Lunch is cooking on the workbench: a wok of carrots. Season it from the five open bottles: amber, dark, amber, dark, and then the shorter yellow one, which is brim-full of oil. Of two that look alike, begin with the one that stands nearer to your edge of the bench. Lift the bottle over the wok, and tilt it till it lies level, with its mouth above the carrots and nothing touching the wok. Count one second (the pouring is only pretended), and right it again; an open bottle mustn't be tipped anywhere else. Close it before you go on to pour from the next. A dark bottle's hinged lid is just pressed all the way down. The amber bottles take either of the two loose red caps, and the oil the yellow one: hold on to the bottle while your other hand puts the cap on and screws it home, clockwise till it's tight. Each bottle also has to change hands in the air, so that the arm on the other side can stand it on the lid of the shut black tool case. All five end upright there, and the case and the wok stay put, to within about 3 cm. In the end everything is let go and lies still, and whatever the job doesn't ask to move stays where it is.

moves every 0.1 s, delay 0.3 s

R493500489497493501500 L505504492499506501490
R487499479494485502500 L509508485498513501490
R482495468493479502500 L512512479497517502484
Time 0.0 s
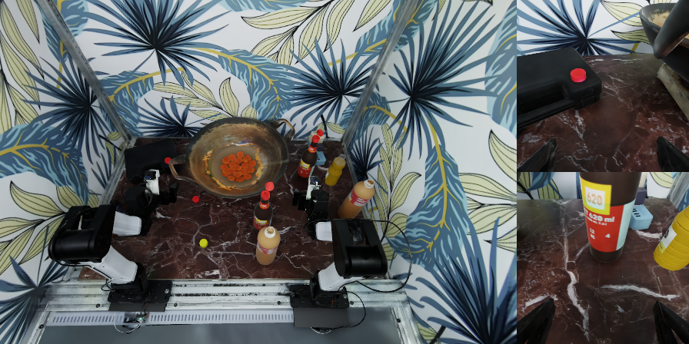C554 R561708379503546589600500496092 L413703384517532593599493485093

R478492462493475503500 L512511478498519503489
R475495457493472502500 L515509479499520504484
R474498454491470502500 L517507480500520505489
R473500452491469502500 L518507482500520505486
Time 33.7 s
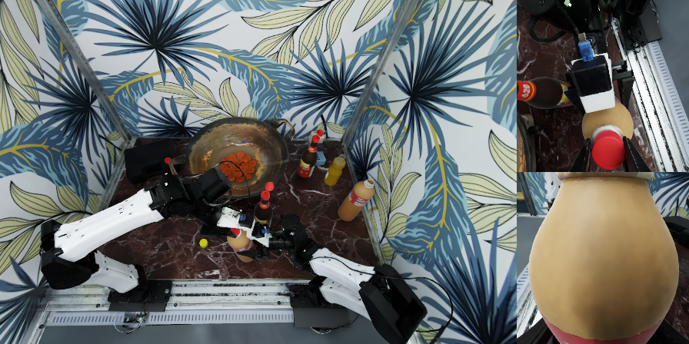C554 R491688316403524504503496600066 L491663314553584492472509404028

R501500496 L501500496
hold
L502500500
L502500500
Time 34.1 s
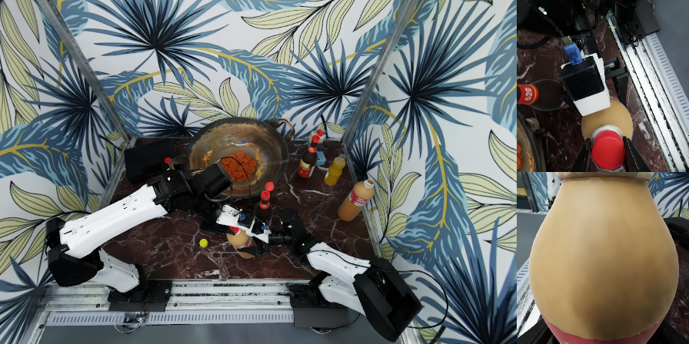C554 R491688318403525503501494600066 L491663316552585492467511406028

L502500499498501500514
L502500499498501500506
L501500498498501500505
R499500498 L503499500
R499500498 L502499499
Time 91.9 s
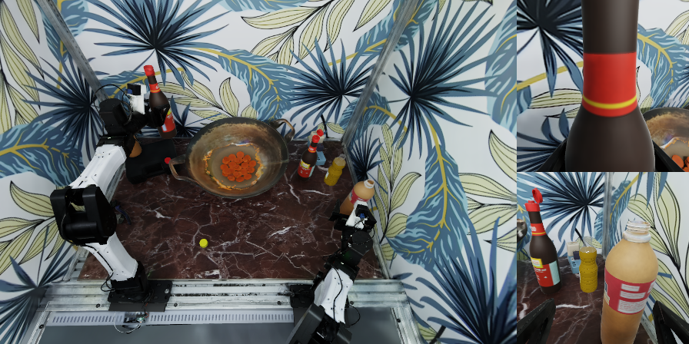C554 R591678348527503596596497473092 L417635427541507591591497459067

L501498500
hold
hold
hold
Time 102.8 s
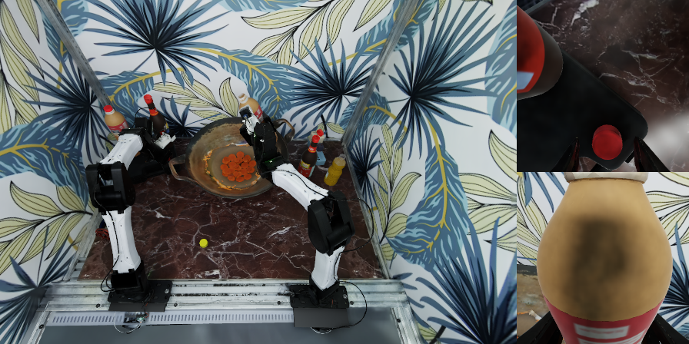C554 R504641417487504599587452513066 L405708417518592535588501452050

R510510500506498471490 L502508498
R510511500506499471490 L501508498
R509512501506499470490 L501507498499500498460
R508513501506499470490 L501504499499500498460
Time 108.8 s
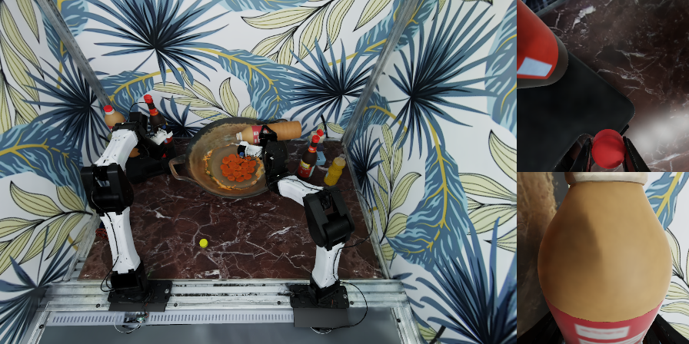C554 R513662418487504599500400504066 L405699414520592533588498452028

R496470495497500530490
R496467494497501531490
R495464492498501531490
R493464491498501532490
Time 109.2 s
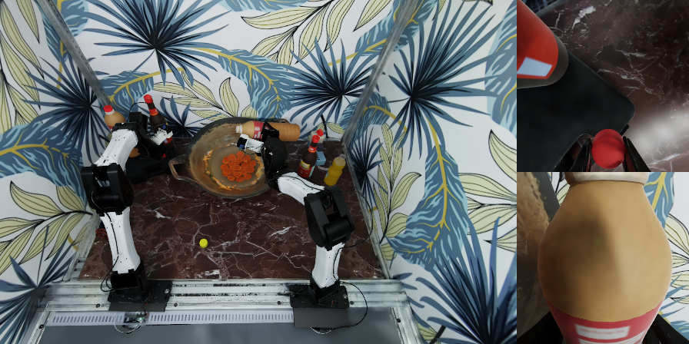C554 R513659420487506599523403509066 L405699414520592533588498452028

R490468490498500532490
R490470490497501531490
R491470490497502531490
R491470490497502531490
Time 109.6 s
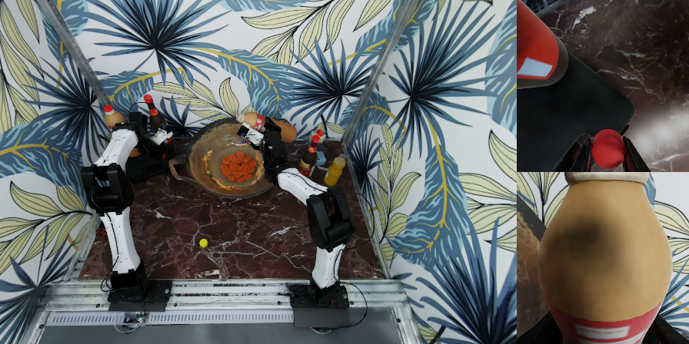C554 R511652420486505599550414512066 L405699414520592533588498452028

R491470490498502532490
R491472490498502532490
R491474491498503532490
R490476491497503532490
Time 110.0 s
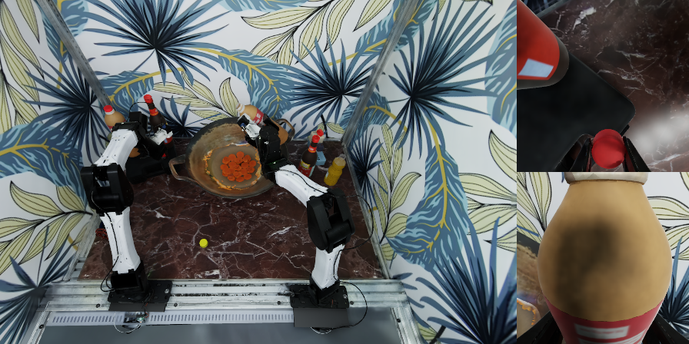C554 R507647420485506599572432515066 L405699415520592533588498452028

R489480491497502531490
R489485491497502531490
R490490491496503530490
R489491479497504529490
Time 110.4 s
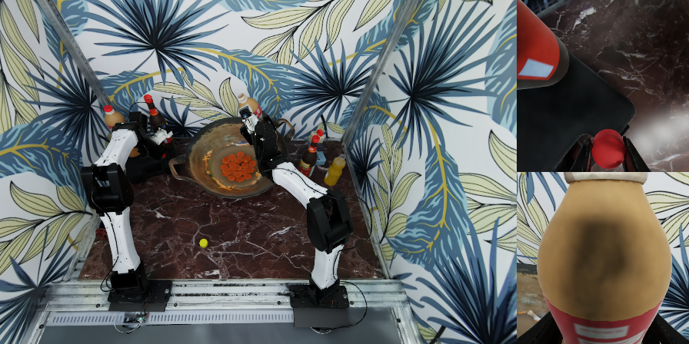C554 R503641419485504599589457515066 L405699415520592533588498452028

R489490467497505527490
R493492469498504520490
R498490462499504513490 L498491487500498500490
R503488458501504508490 L496483475500496500490
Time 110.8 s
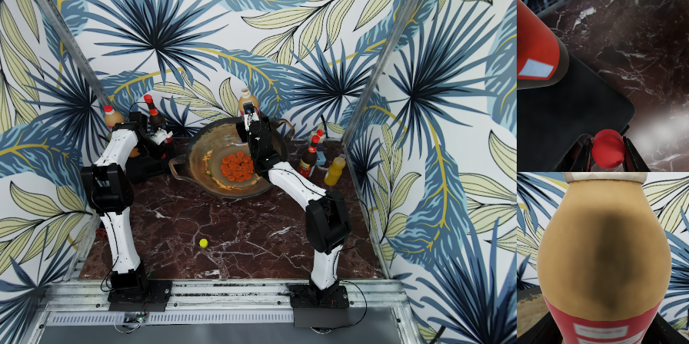C554 R499638416486503599598484515066 L405699415520592533588498452028

R504490451501505505490 L495475463499494500490
R501490458501504504490 L494467468502494501490
R501489458502504504490 L493461469503492501490
R504491458502504503490 L493465464502491501490
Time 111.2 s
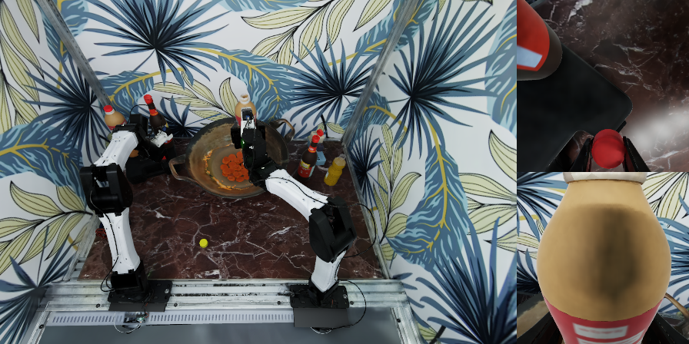C554 R495638406486505599599495514066 L405701411520593531588497452028

R504495452501504501490 L494470457499491501490
R503493460502504502490 L494476462499492501490
R504491459502504502490 L497474462499492500490
R505493458502505502490 L500476459499491500490
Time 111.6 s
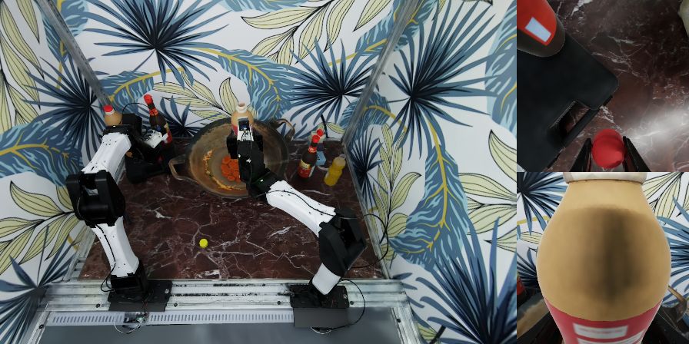C554 R493637393487505599599497513066 L405691402518592534590499457028

R505496453501505501490 L503475453498490500490
R505495461501504501490 L503478460499491501490
R507495461501505501490 L509477462499491501490
R508498460501505501490 L515480461499491501490
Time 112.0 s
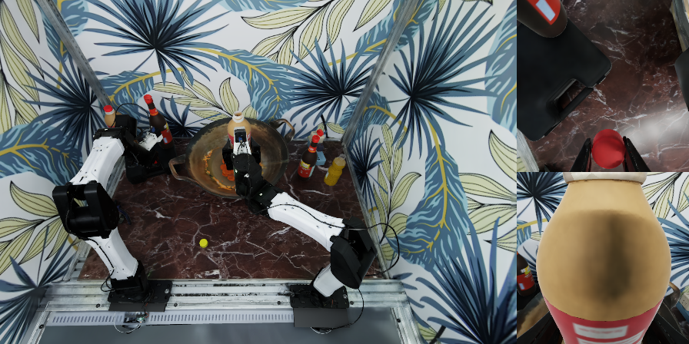C554 R491635381487503599599497513066 L405684392515592535593499463028

R505502453501505500490 L520482456498491500490
R505502462501504500490 L515484462498492500490
R506503463501505501490 L516483464499491500490
R507506462501505501490 L519485464498490501490
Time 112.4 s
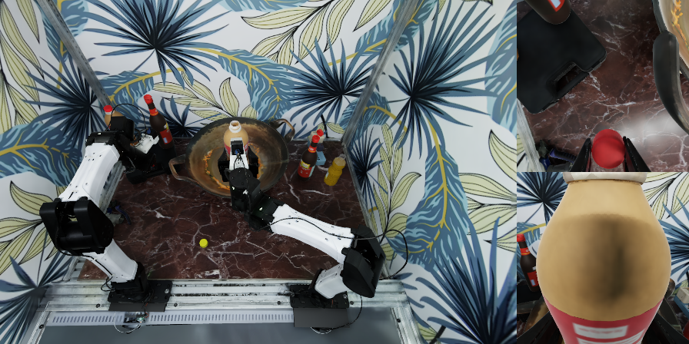C554 R489633368487502599599499513066 L408677383511592537596500470028

R504509455501504501490 L525486460498490501490
R505507464501503501490 L518488465498491501490
R506512469501503500490 L517489466499490501490
R505519471501503500490 L518490467499490501490
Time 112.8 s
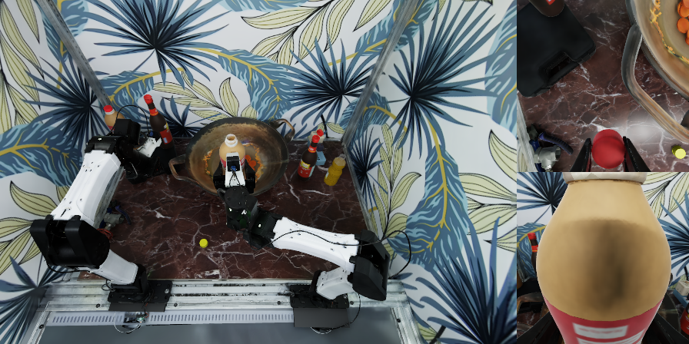C554 R487634356487501599599500513066 L416671374509592539597501476028

R501527466501501499490 L523490465499490501490
R501522472 L519491469499491500490
R501527479501501498490 L517491471499490500490
R500533484502501497490 L518490471500489499490
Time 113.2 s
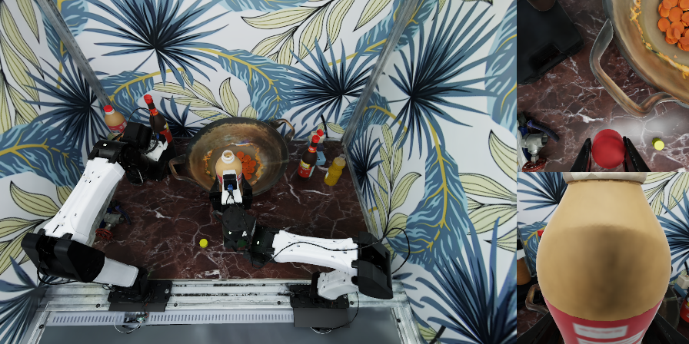C554 R485638346486499599599501514066 L425666366508591540598501480028

R496545484501500494490 L523486470501489499490
R496541486501499493490 L518484475502491499490
R497538490501499494490 L516482477503490498490
R499538493501498496490 L517484476503489498490
